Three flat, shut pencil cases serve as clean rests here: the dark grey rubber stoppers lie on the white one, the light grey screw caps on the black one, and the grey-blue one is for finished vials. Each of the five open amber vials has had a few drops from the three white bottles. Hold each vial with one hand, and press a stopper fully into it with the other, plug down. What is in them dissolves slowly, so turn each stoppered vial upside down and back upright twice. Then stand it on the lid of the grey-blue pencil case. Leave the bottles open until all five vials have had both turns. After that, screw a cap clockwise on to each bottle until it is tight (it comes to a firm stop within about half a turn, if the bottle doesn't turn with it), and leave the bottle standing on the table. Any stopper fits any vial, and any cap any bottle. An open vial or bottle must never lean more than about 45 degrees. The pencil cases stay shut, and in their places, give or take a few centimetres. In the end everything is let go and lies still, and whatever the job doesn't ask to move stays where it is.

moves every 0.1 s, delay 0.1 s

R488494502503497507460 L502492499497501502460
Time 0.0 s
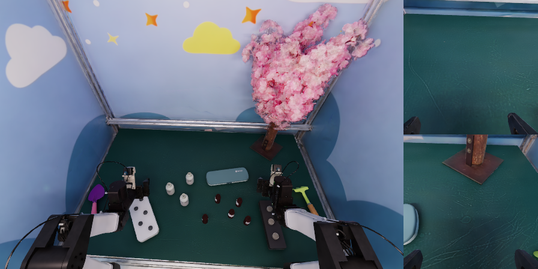C547 R582698365517553583598492484092 L427699366504545589600496497092

R477488503506495514460 L504484498493503503460
R466482503508493521460 L508486496488506506463
R460475504511491525479 L511492494485509509483
R458471502511491527489 L514511486479511511491
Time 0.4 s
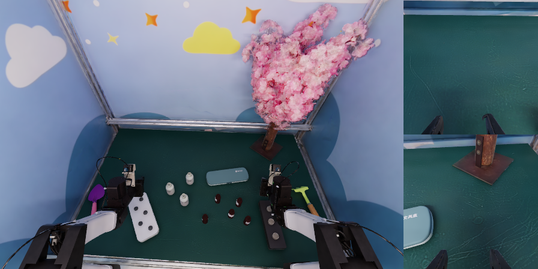C547 R575696366506551586599506489033 L428693366505550587600500494037

R458470501510490527500 L514523479475512512500
R457469498509489527500 L513520475475513512500
R458469496508488528500 L512513474476513512500
R458469493507487528500 L511507472477514512500
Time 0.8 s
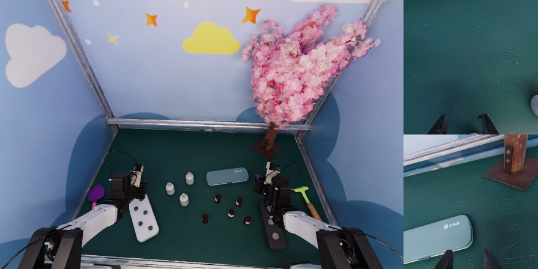C547 R565690366489543589596528499032 L432699361508567574598507483037

R458468491506487528500 L510505469477514512500
R457467488505486527500 L508503465477515511500
R458466486504485527500 L507501462477515511500
R459466483503484526500 L507498459477516510500
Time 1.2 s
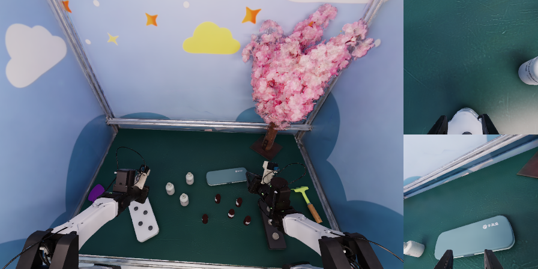C547 R553683364468534589585551511032 L435701354509582557594512467037

R460466481502483526500 L507495457478516510500
R461466477500482525500 L505492454477517510500
R462466475500482525500 L504490451477517509500
R464466472499481524500 L502487449477517509500
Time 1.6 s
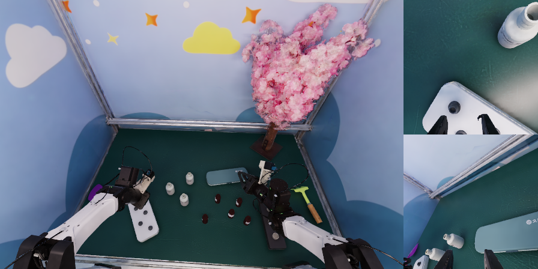C547 R540674359446521581565572525032 L437700343508593536585512449037

R464468469498480523500 L501485447477517508500
R467468467496479521500 L500482445476518508500
R468468464496478521500 L499480444476518507500
R470469462495477519500 L498488447478516506500
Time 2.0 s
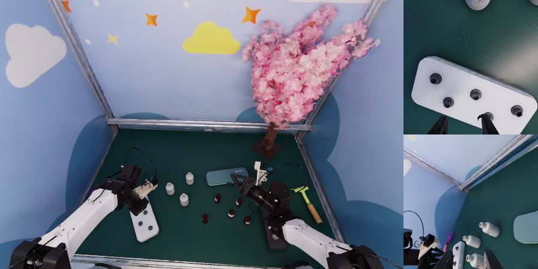C547 R531667352430512571546583532032 L438696332505598519576508436037

R471471460494477518500 L497496450480514505500
R474472457494476517500 L497514461485510504500
R476473455493476516500 L497528472490507503500
R479474454492475514500 L497525479493505502500
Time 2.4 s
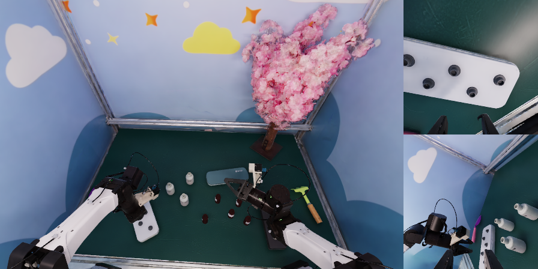C547 R522660342416502553523591534032 L437697322501600503567502426037

R480475452492474513500 L499512490497503501500
R483477450492474511500 L500502498
R486480451492475509500 L500500497
R491484462494481506500 L500500494497502501500
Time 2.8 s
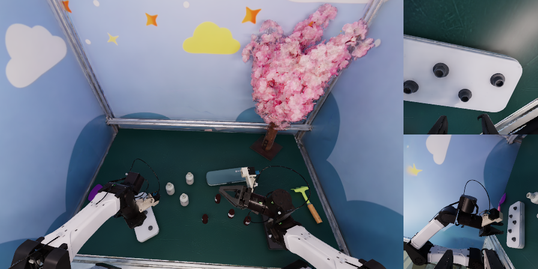C547 R515654327405494529502596528032 L437701320501600502566501425037

R494487467495483505500 L499500493497502501500
R495490470495484503500 L499500493497501501500
R495492471495485503500 L499500493497501501500
R496491473496487502500 L499500494
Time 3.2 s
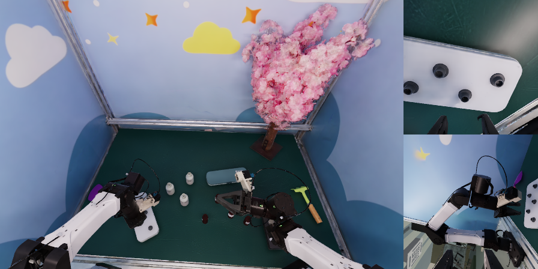C547 R513651319401491514494598521032 L437701319500600501565500424037

R497493481498491502500 L500500496
R496494485498492501500 L499500498
R495495488498492501500
R493495489498492501500
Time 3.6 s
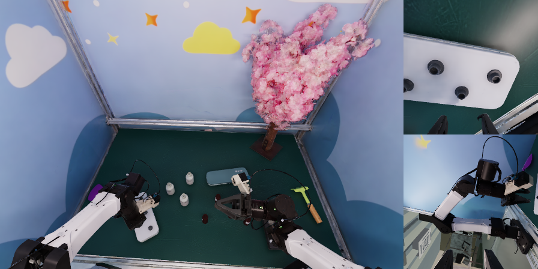C547 R512650315401490507492598518032 L437701318499600499565500424037

R493493490499492501500
R492491491499493501500
R492488492500493501500
R494488494501495502500
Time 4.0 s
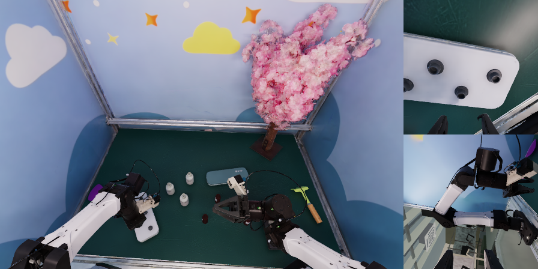C547 R509650312400491499491599513032 L436701318499600499564499424037

R496490496501496501500
R498492498
R498492498
R498493499
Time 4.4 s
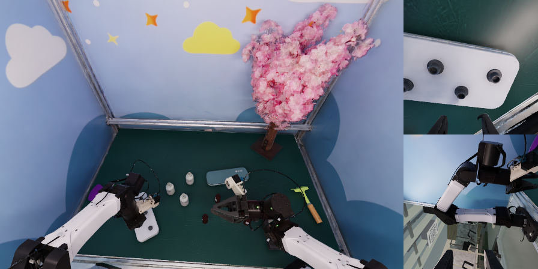C547 R509650311400491496491599512032 L436701318499600499564499424037

R498493500
R499494500
R499496500
hold
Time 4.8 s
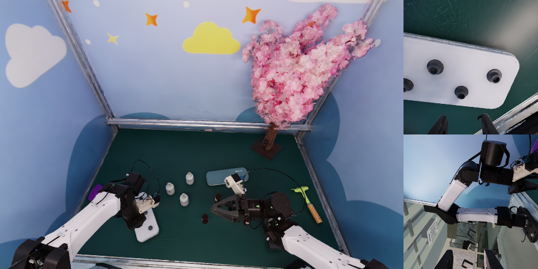C547 R508648311401490496490599513032 L436701318499600499564499424037

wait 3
L500505503
L499510505
L499510505
L499511503
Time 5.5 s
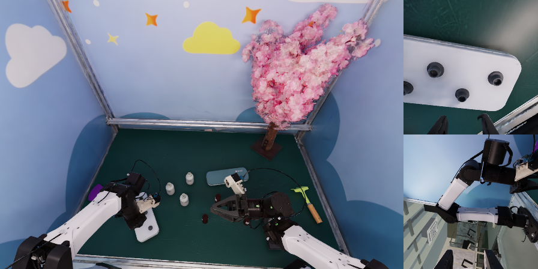C547 R508648311401490495490599513032 L437703318499600498564499423037

L499511502
L498512502
L498509502
L499508502
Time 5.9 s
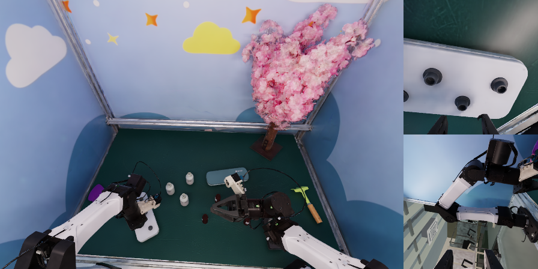C547 R508648311401490495490599513032 L437706319499600498564499423037

L499508502
L499511500
L499510500
L499507501
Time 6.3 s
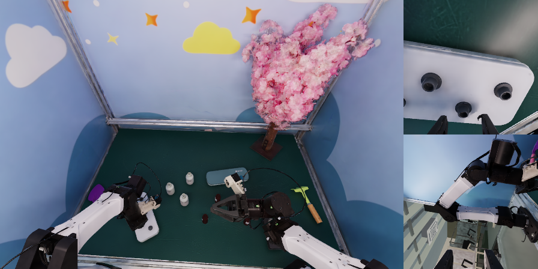C547 R508648311401490495490599513032 L436708319499600498564499423037

L499504502
L499503501
L499503500
L499502499
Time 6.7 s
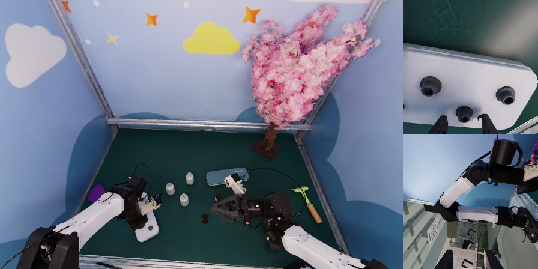C547 R508648311401490495490599513032 L437709319499600499564499423037

L499502499
hold
hold
hold
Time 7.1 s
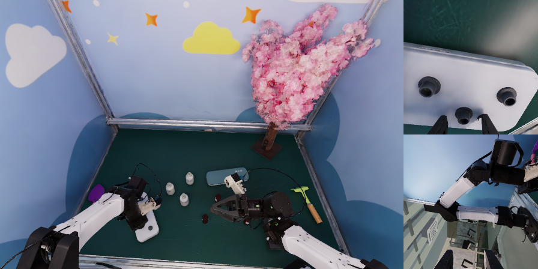C547 R508648311401490495490599513032 L436710319499600499564499423037

hold
L500500500500499500463
L500500500500499500463
L500500500500499500485
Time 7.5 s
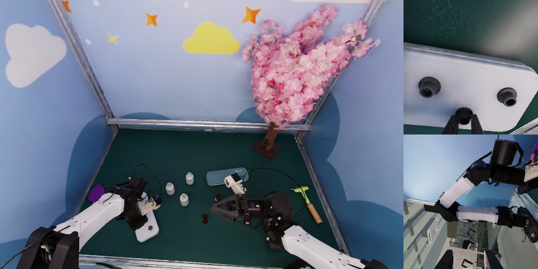C547 R508648311401490495490599513032 L436710319499600499564500423013

L500500500500500500491
L500500500500500500491
L500500500500500500491
L502490501500500499491
L504480502500500498491
L515474507502503492491
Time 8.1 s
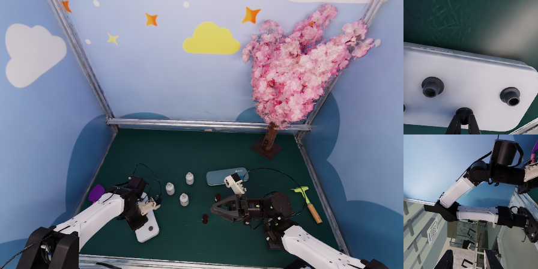C547 R508648311401490495490599513032 L436709319499600499564499423010

L526472513505505487491
L538474514507507481491
L545476515508509478491
L538480512507508481491
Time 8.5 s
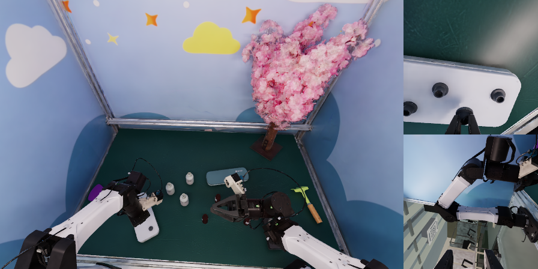C547 R508648311401490495490599513032 L442704322509600501562495422010

L541478515509509480491
L544474518510511478491
L539475517510510481491
L542471517511511479491
